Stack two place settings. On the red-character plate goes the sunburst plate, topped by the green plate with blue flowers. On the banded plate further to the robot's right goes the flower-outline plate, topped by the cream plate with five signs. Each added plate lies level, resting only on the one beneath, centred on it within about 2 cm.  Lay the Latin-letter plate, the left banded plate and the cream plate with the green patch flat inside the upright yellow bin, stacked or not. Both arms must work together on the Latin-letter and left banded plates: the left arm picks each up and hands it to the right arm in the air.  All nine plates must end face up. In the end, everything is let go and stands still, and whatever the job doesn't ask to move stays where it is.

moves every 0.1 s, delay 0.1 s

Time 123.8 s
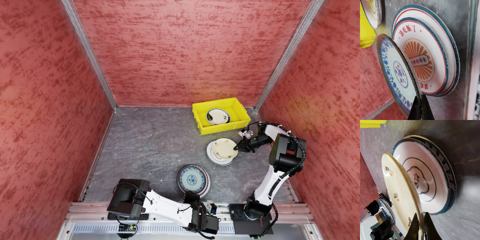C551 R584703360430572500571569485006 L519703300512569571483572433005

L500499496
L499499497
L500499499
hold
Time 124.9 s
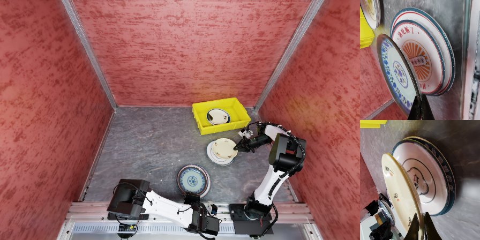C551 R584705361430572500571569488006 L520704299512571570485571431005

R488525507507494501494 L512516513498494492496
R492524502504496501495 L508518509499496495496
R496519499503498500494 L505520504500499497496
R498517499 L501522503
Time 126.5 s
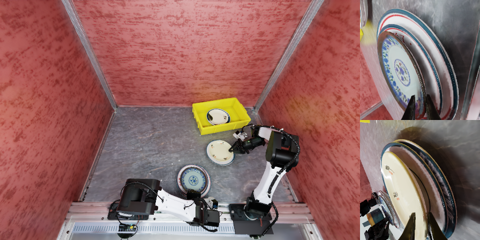C551 R580713362429571498571571494014 L523714304511572568493569428015

R512476496501499497506 L488476490498499503507
R514470499502499497506 L489462487499500501507
R513465500503500496517 L484449485499500499515
R510463499503500496513 L477443486499500499511
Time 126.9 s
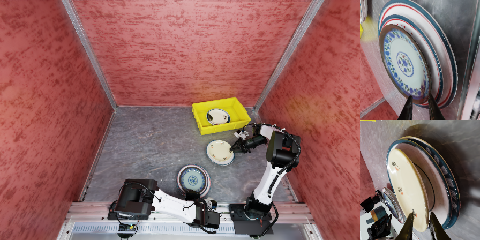C551 R581709362428570497570571494023 L520709302508573568491568428024

R507468497502499496515 L474453491499500499515
R506476497502499496509 L476466495499500501510
R506484496501499496505 L479478497499500501505
R506488496502500496500 L484483497
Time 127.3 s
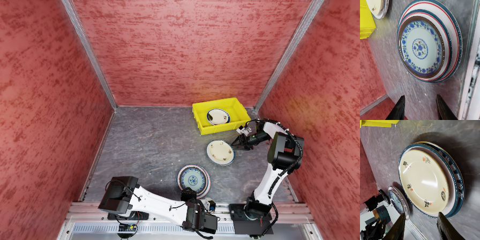C551 R582701362428570498570571494041 L515695299511573568493569428041

R507488497503500496500 L488485496
R507488499503500495500 L490486496
R507489499503500495500 L493488497
R507489499504499495500 L494487496
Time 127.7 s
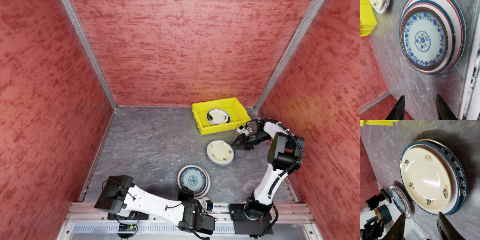C551 R582700362428570497570572494041 L512692299509573568492569428041

R507490499504499495500 L494487496498500497500
R508489499504499495500 L494486495497501497500
R508490499504499495500 L495488496497501497500
R508491499504499495500 L496492497497500498500
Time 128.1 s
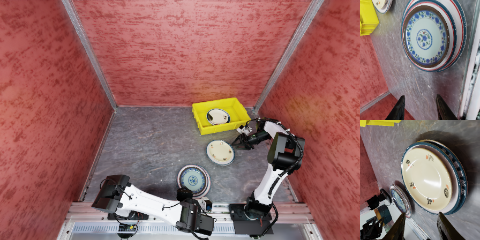C551 R582699362428570498570572494041 L511690298510573568493569428041

R508492499503499495500 L498495497
R508492499503500495500 L498496497
R508493499503500495500 L499495497
R508494498503500495500 L499496497
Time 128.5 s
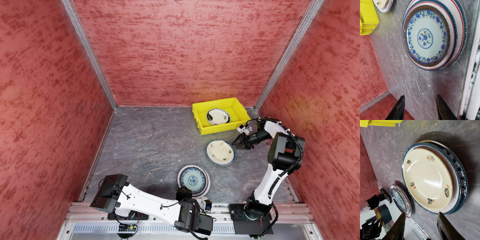C551 R582698362428570498570571495041 L510689298510573568493568427041

R507495498503500495500 L499496497
R505497498502499496500 L499497498
R502501499 L499498499
R501503499
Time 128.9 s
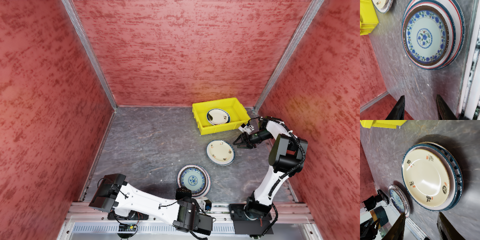C551 R584696362431573500572569497041 L510688298511574566494567426041

R500503500
hold
hold
hold
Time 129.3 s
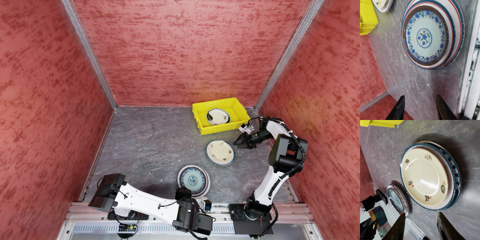C551 R584696362432573500573568497041 L510688297511574566494567426041

hold
hold
hold
hold
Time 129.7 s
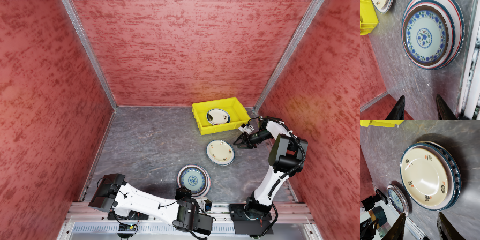C551 R584696362432573500573568497041 L510688297511574566494567426041

hold
hold
hold
hold
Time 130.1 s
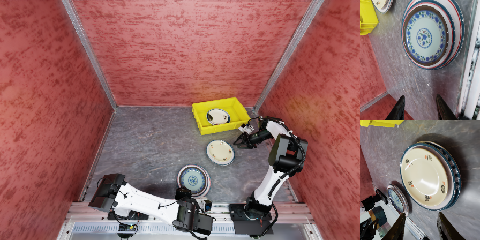C551 R584696362432573500573568497041 L510688297511574566494567426041

hold
hold
hold
hold
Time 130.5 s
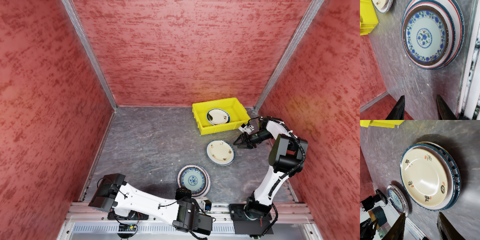C551 R584696362432573500573568498041 L510688297511574566494567426041

done
